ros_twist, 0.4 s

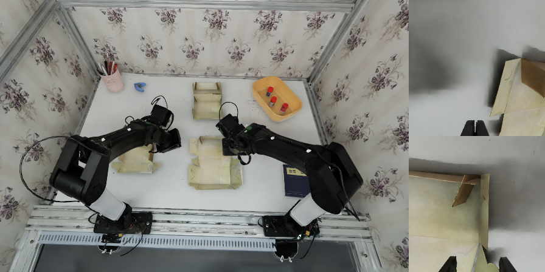R 280 -98 67, 36 3 -93, 7 -100 -1, 35. L 301 123 51, 23 -41 -88, 19 -87 45, 0. Camera -118 15 832, 51 0 -86, 2 -100 1

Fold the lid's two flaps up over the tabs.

right_twist: {linear: {x: -0.001, y: -0.001, z: 0.000}, angular: {x: -0.01, y: -0.01, z: 0.01}}
right_gripper: {position: 0.036}
left_twist: {linear: {x: 0.001, y: 0.001, z: -0.001}, angular: {x: 0.00, y: 0.01, z: 0.01}}
left_gripper: {position: 0.000}
